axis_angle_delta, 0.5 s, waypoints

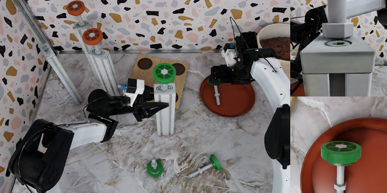R 527 -217 98, 32 24 -91, 16 -97 -20, 86. L 354 3 247, 8 -99 15, -100 -8 0, 36. Camera 0 -10 853, 51 10 -85, 6 -100 -8

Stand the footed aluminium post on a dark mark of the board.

right position: 0.1 0.0 0.1; rotation: -0.18 -0.95 0.24 0.2; gripper: 8.8
left position: 0.0 0.0 0.0; rotation: -0.25 0.17 -0.95 0.1; gripper: 0.0
